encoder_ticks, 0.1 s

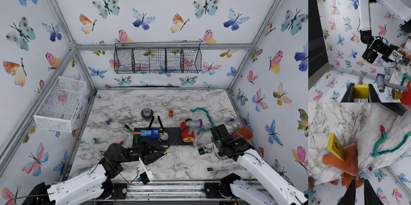R joints 22 52 40 -54 25 -90, 211 -294 127, 49 -25 -84, 85 33 40, 16. L joints -51 47 19 43 36 76, 101 23 304, 2 -98 21, -8 -21 -97, 22. Camera -114 60 881, 63 0 -77, -1 -100 0
2300,2645,2503,1434,2334,1029,16,1464,2579,2261,2537,2460,2915,22

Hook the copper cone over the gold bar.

2290,2648,2490,1464,2331,1019,17,1464,2579,2261,2537,2460,2915,11
